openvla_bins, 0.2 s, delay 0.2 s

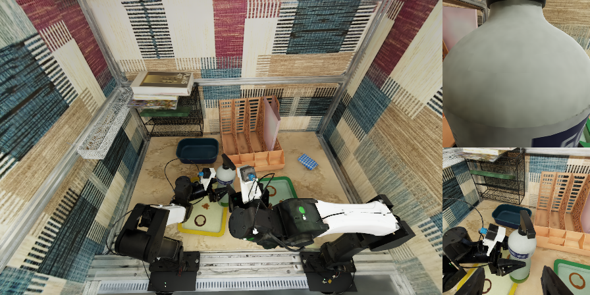R 51 111 562, -32 -46 83, 94 -25 23, 56. L 17 151 804, 94 -27 23, 35 62 -70, 66. Camera 882, -3 -66 -75

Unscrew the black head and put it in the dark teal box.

125 128 139 131 133 129 152 128 129 129 128 134 133 72
